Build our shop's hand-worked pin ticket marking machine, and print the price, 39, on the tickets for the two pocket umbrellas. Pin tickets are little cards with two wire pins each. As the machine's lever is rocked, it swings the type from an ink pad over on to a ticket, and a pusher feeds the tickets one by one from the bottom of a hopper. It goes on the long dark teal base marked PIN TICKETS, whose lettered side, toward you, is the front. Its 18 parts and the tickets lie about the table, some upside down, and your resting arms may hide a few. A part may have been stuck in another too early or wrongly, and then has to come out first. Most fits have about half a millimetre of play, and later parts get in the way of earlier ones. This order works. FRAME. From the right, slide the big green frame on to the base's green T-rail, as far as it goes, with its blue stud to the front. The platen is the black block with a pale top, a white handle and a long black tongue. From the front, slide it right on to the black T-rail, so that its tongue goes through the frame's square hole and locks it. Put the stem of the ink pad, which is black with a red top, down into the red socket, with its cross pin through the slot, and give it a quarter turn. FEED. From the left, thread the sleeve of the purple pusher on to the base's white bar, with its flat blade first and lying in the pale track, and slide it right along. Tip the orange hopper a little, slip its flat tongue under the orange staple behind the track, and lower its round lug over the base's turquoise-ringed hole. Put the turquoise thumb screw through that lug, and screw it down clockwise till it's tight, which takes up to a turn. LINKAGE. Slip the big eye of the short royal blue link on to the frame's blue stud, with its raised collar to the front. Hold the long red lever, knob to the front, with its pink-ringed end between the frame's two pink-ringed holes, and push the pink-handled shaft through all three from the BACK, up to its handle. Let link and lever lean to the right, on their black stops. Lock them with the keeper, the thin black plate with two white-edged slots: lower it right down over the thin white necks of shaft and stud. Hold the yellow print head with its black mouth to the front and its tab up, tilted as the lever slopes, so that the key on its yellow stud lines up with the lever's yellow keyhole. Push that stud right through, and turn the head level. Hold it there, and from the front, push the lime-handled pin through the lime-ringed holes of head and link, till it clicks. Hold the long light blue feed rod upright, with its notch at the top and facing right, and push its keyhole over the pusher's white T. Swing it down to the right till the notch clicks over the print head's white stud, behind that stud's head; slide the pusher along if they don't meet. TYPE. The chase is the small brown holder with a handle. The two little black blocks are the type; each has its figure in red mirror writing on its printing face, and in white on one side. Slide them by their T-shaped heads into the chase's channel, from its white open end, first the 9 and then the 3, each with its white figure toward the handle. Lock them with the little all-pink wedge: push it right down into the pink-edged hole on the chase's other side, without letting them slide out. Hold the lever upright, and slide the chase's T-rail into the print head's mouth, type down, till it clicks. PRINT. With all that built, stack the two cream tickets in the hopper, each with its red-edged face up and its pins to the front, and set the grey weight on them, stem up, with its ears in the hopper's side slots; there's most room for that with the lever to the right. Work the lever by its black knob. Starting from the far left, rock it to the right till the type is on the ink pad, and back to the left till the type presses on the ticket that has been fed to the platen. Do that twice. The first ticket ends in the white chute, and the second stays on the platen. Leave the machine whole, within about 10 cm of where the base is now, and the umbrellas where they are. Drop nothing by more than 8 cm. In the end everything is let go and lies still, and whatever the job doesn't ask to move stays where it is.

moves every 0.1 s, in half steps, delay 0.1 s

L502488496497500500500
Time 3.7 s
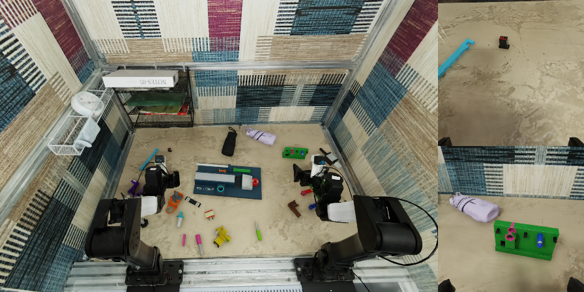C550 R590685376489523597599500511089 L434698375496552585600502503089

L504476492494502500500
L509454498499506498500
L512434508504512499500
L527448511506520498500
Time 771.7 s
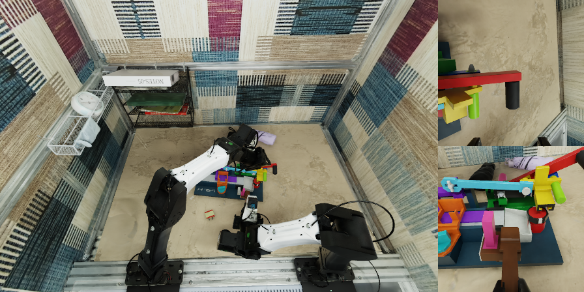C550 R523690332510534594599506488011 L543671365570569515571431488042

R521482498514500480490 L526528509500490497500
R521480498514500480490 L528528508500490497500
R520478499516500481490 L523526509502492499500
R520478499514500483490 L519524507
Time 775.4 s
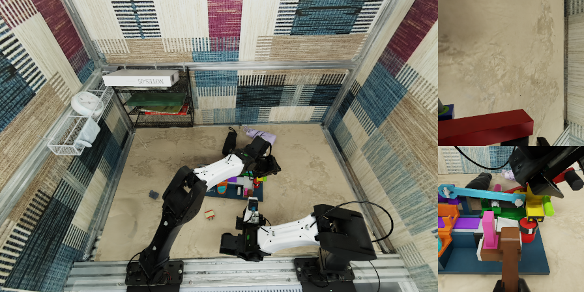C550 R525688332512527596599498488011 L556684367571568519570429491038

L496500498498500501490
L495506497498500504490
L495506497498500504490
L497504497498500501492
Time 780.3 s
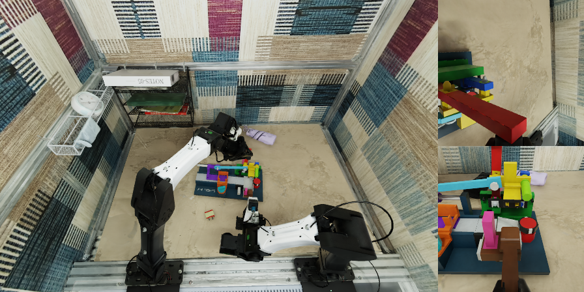C550 R525688332512527596599498488011 L526663372574566515568427490017

L479504500501494507500
L487504500501496504500
L492504499
L496504498
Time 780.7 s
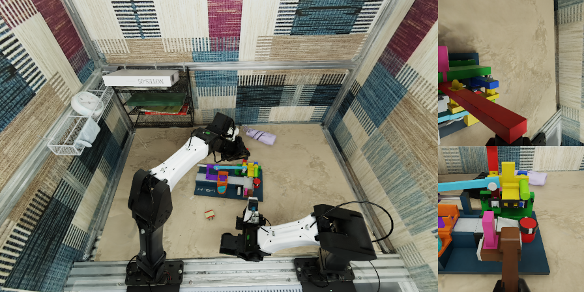C550 R525688332512527596599498488011 L523663372571568518570429491017

hold
L502504499
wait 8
R495502512503498500490
R491504523507498502490
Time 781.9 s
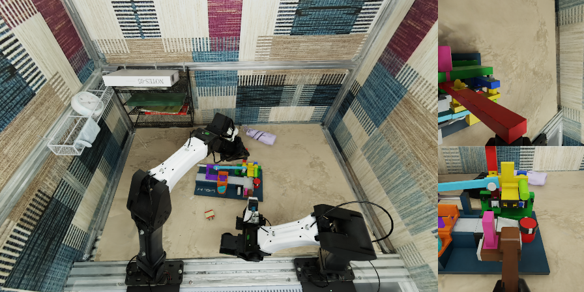C550 R525688332511527596599498489011 L523663372571568518570429491017

R494506534508498504490
R493502538510500505490
R493496538511500507490
R487490534512500508490
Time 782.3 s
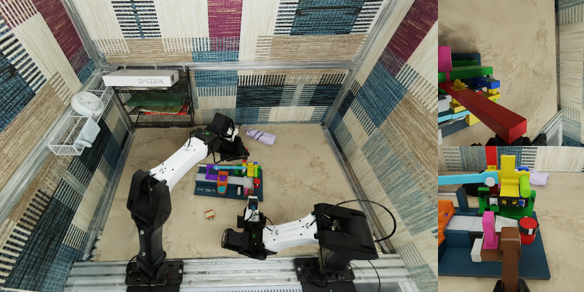C550 R527692336511526596599495490011 L523663372571568518570429491017

R489490533512500508490
R490488532512500508490
R493490535512502508490
R494494534512502505490
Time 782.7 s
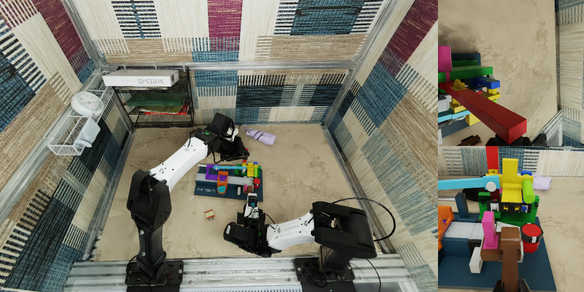C550 R527692339509522597600496491011 L523663372571568518570429491017

R496502532511502504490
R498510528508500501490
R498508523
R495502522504500505490
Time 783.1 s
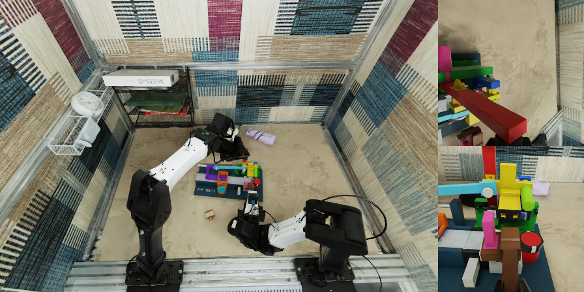C550 R528693343511518598599494490012 L523663372571568518570429491017

R491500523502500506490
R491502521
R494508521
R492508522
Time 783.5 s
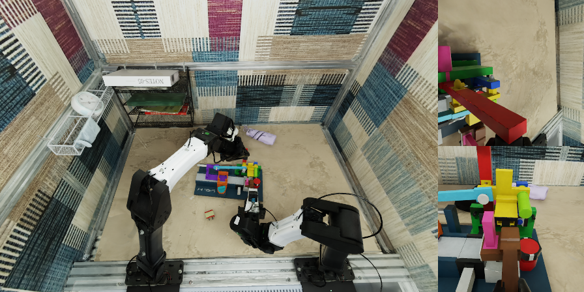C550 R529692345512517598599494489012 L523663372571568518570429491017

R493510519
R492510512
R491510508
R490512506
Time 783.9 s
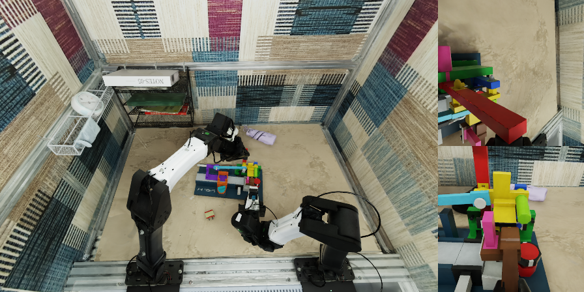C550 R529692347513517598599494488012 L523663372571568518570429491017

R491512508
R491512508
R491508505
R494504502
